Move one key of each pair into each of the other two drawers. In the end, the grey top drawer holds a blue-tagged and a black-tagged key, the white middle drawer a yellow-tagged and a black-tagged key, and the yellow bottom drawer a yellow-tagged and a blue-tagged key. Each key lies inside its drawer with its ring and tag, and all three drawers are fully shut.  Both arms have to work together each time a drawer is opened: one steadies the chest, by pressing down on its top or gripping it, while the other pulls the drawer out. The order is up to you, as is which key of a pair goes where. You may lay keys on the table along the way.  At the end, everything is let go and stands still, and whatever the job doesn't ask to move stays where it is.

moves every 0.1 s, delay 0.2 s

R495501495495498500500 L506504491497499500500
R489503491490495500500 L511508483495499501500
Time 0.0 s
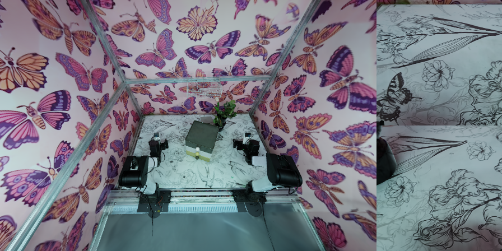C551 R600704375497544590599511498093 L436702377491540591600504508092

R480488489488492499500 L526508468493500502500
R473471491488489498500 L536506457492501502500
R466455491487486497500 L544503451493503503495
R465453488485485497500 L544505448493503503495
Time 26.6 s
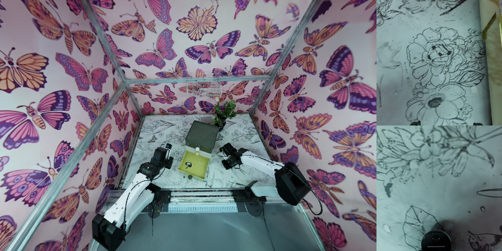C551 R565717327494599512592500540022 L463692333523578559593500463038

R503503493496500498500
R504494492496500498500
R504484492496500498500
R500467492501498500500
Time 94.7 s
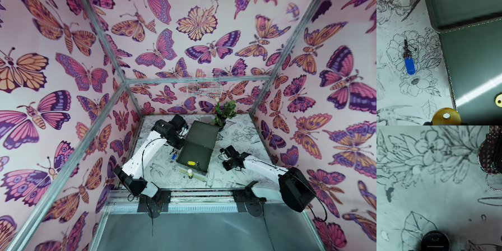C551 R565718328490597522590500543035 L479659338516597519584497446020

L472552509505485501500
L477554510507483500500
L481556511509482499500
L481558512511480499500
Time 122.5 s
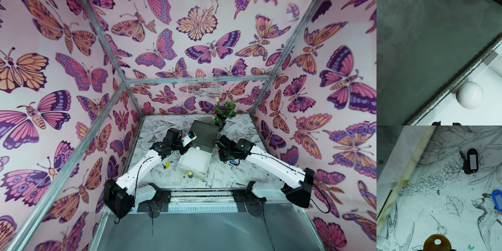C551 R551678328497594533599498515020 L501666343570561538543506410008

R429494489502448496500 L451541511483487513518
R429499494501445495500 L452540525483485512510
R430502495500443495500 L457534533485486511500
R431504497499442495500 L468527532487488508500
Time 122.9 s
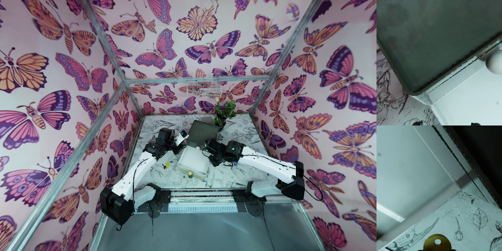C551 R532676323486595529581494558020 L488668348560566545556505417035

R432506496498440495500 L476525526488491507500
R429507499499441499500 L487523511489495505500
R427508502500441502500 L492520502489497503500
R435518504498449507500 L497518493490500502500
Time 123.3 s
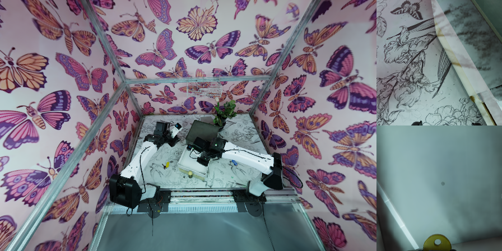C551 R512678324480596518540491591020 L477673363548573549568504427035

R443527505496457510500 L500515488491501501500
R461536507493471512500 L501516486491502501500
R471538512492482513500 L501516485491502501500
R484532510494490510500 L501516485491502501500
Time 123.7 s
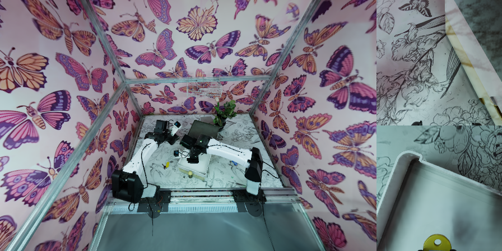C551 R495685326472596504495494600020 L475673366546574550570505429035

R493529505495493506500 L501516485491502501500
R497522499496495503500 L501515485491502501500
R500518496497496501500 L501514487492502501500
R499513496497497501500 L502511490494501500500
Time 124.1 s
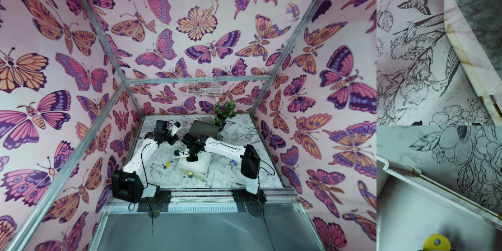C551 R493694330466594498489498599020 L475674365546575548570504428035

R499510495497498500500 L502507493496501500500
R500507495497498500500 L502504495
R500506495497498500500 L502503497
R500506496497498500500 L501503498
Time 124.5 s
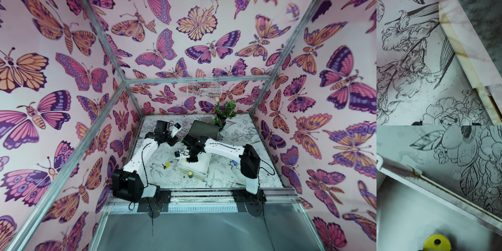C551 R493696330465594497487498599020 L475676363545577544569501428035

R499505495497498500500
R499504496497498500500
R499504497 L501498502
R500504498 L501498502
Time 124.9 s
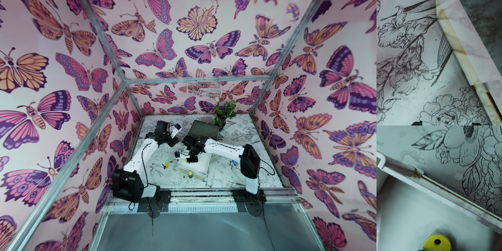C551 R493697329465593496486499599020 L475678362545578543569499428035

R500504498 L500498502
R500504500 L501498502
R500502500 L500498502
L500498502
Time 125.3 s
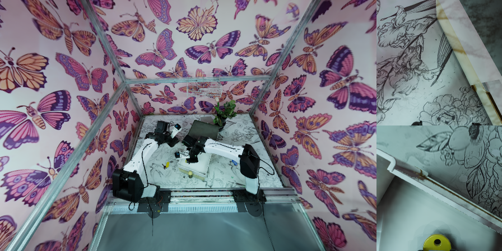C551 R493697329464593494485501599020 L475678362545578543569499428035

L500498502
R500498501 L500498502
R499498501 L500498501
R499498501 L500498501
R499498501 L500498501
R499498501
R499498501
R499498501
R498501502501500501500
R497503503502500502500
R498503502501500501517
R500504501501500500517
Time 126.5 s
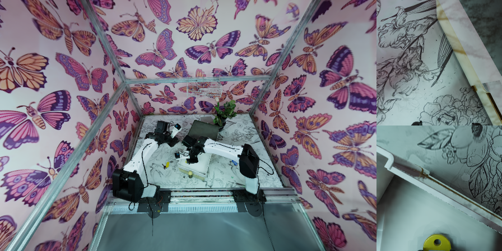C551 R493698328465593493485502599020 L475678362545578543569500428035

R504505498499501498511
R505506497
R505500498499501497500
R505494498499501496500
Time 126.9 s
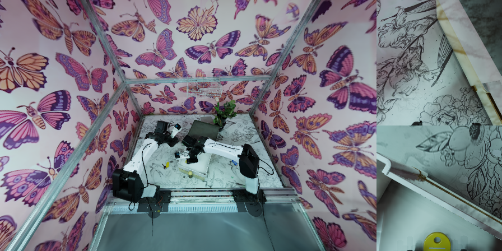C551 R492698329464593494485501599036 L475678362545578543569500428035

R505481496502501495500
R503469496504500495500
R508459495508502495500
R514453490510504495500
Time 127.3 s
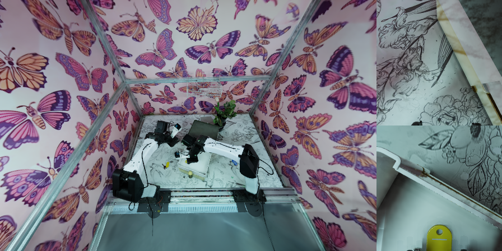C551 R493695329466594494485501599036 L475677362545578543569500428035

R527455488511511498500
R536452490511518504500
R551461491509526508507
R560474491506531509507
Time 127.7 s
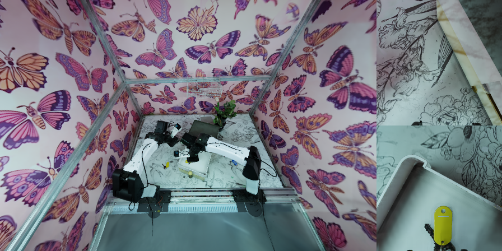C551 R496683326469595502488494599036 L475677362545578543569500428035

R565488493503535511508
R566493496502538513505
R566497502500540515507
R565498505499540517505
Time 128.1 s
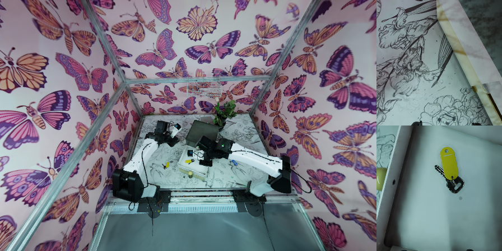C551 R517676320465593514515491598045 L475677362545578543569500428035

R565504518499541517506
R566510528498541516500
R562519538498541512500
R557526543498539508500
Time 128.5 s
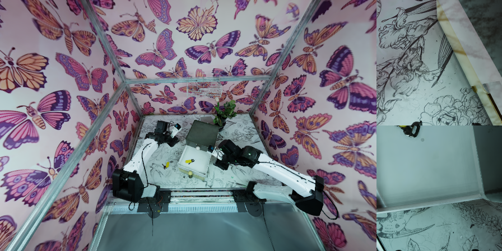C551 R541677321461588528555497584053 L475677362545578543569500428035

R544538546495535501500
R536547549492532496500
R526550549490528493500
R523552547489526491500
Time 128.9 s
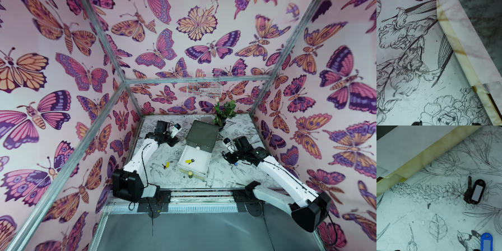C551 R562687334473589537585504552054 L475677362545578543569500428035

R520539538494521492500
R515524534499517493500
R509509527502512496500
R506504521502508497500
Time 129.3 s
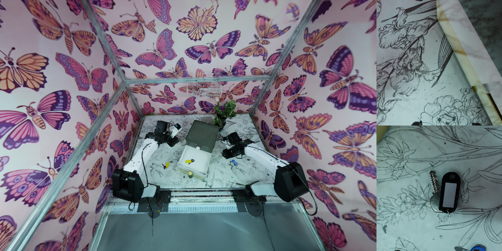C551 R568706344489597521595504531054 L475677362545578543569500428035

R505501513503506498500
R505499509503504498500
R504497508504503498500
R504497507504503498500
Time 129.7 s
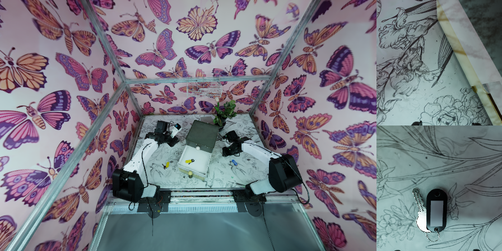C551 R569709348492598520597503525054 L475677362545578543569500428035

R504497507504503498500
R504497507504503498500
R503497506503502498500
R502498504
R501498502
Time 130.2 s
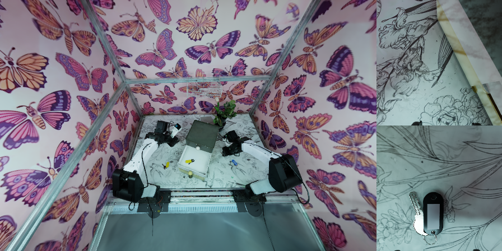C551 R570709349494597522597501523054 L475677362545578543569500428035

R500498502
hold
hold
hold
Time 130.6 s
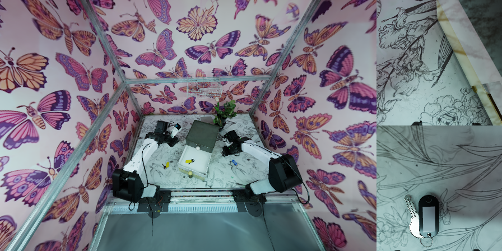C551 R570708349495597523598500522054 L475677362545578543569500428035

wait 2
R492503509501499501500
R485507519503499501500
R485519519503498501495
R487529512501498501495
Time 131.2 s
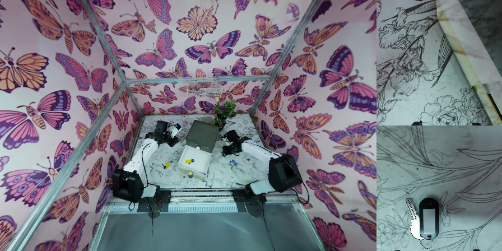C551 R570708351495597524598500522054 L475677362545578543569500428035

R494529501499499500494
R499529492497499499500
R500522490496499499500
R500515491497499499500
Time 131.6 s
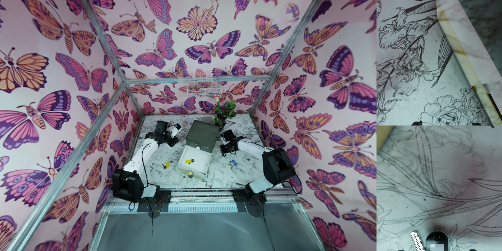C551 R567714356494596526597500522048 L475677362545578543569500428035

R499511493497499499500
R500510492497499499500
R500511491497499499500
R500511491497499499500
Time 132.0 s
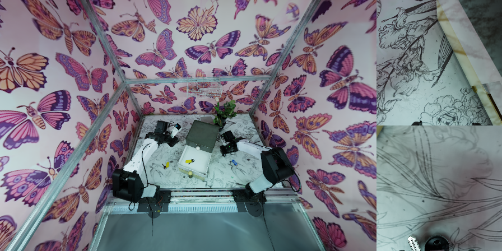C551 R567716356494596526597500522047 L475677362545578543569500428035

R500510492497499499500
R500506494
R500502498
hold
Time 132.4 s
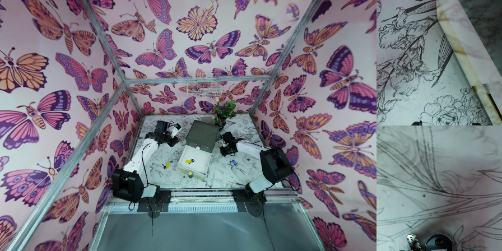C551 R567718354494597524597500523047 L475677362545578543569500428035

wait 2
R500502501
R499503502501500501500
R500505501
R500506500
R500505500501500500495
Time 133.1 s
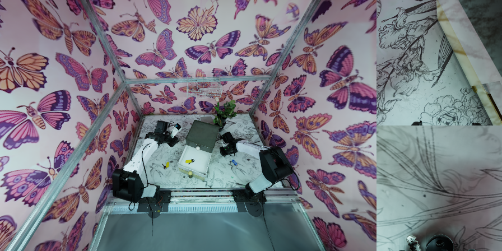C551 R567719354494597524597500523047 L475677362545578543569500428035

R500505500500500500495
R502506497499500500491
R502507495498500499491
R503508492497500499491
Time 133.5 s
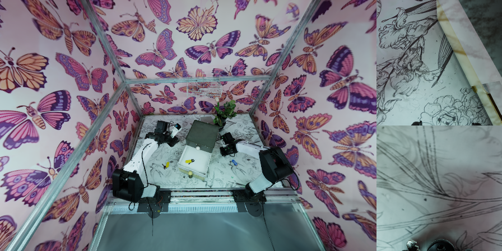C551 R566719354494596526597500523042 L475677362545578543569500428035

R504508490496500498491
R505508488495500498491
R505508487494500498491
R505504487493500498491
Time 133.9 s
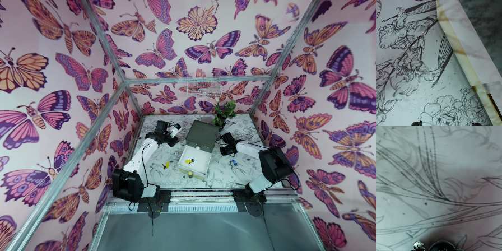C551 R566719355493596527597500523029 L475677362545578543569500428035

R505500488493500497491
R505491489493500498491
R505481490494500498495
R502475496497500499495
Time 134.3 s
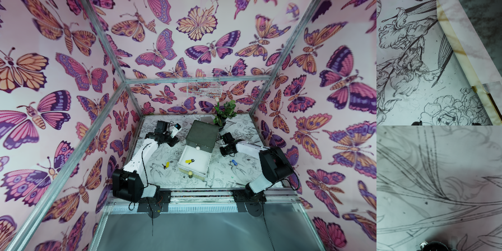C551 R566719355494596526597500523022 L475677362545578543569500428035

R499470504502500501495
R498473507504500501506
R499480506503500501500
R499486504
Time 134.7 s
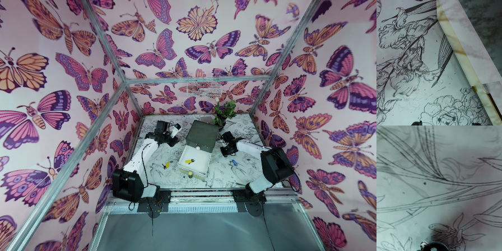C551 R567716352495598521597500523022 L475677362545578543569500428035

R499488504
R499487505
R499487506503500501500
R499489506503500501500
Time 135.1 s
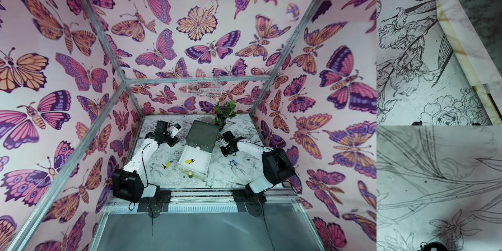C551 R567714352496598521597499523022 L475677362545578543569500428035

R499492503
R500496501
hold
hold
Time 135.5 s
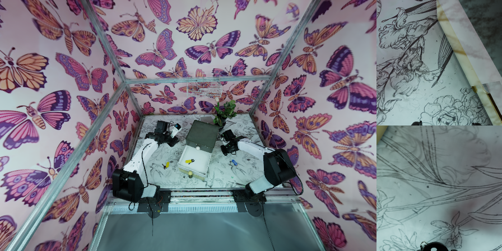C551 R567712353495597523597500523022 L475677362545578543569500428035

hold
hold
R500495493501495503500
R500490484501489505500
R500480470504479508500
